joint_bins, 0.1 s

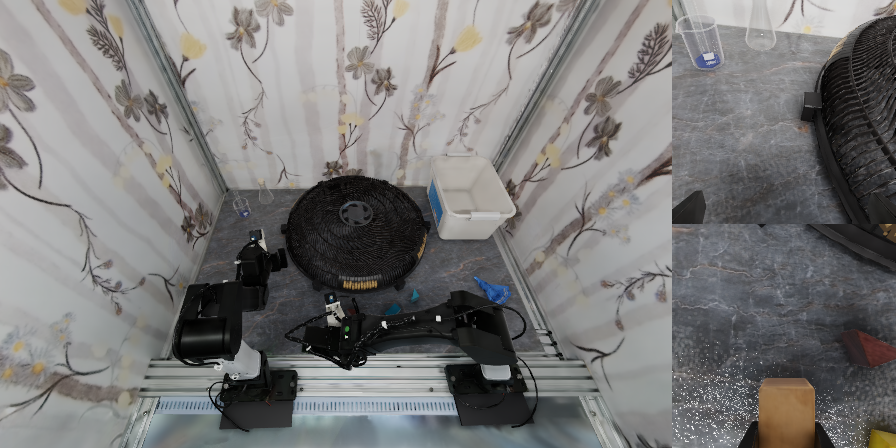R joints 82 114 80 -44 28 65, 128 91 57, 48 11 -87, 25 -97 2, 28. L joints 4 90 24 41 0 -5, 393 320 91, 91 2 -42, 6 -100 7, 94. Camera -127 88 870, 62 0 -78, -3 -100 -2

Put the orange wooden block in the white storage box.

128 128 137 118 128 134 0 128 128 128 128 128 128 255
